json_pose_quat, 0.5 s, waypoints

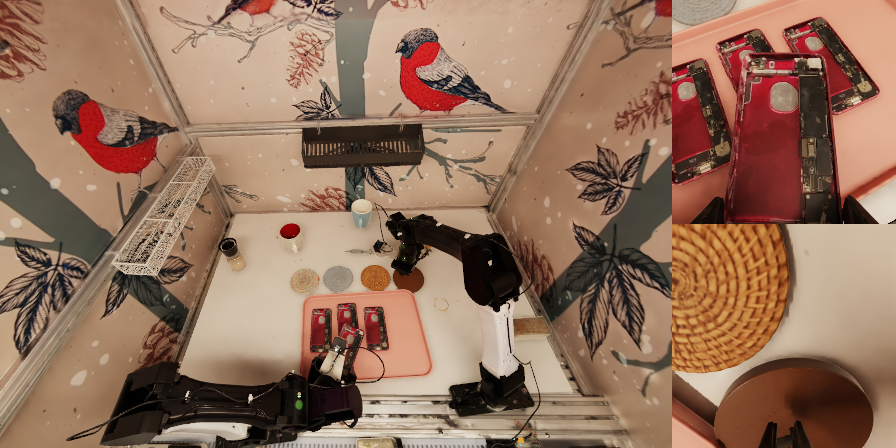R 386 -173 39, 3 -1 -100, 77 -64 2, 10. L 103 83 80, 62 -35 -70, -50 -87 -1, 66. Camera -104 80 863, 67 -4 -74, -11 -99 -4
{"right": {"position": [0.386, -0.173, 0.039], "rotation": [0.008, 0.906, 0.423, 0.010], "gripper": 0.010}, "left": {"position": [0.103, 0.083, 0.080], "rotation": [0.096, 0.890, -0.238, 0.376], "gripper": 0.066}}

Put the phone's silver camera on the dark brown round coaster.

{"right": {"position": [0.379, -0.175, 0.028], "rotation": [0.001, 0.904, 0.427, -0.006], "gripper": 0.007}, "left": {"position": [0.102, 0.083, 0.079], "rotation": [0.096, 0.891, -0.237, 0.375], "gripper": 0.025}}
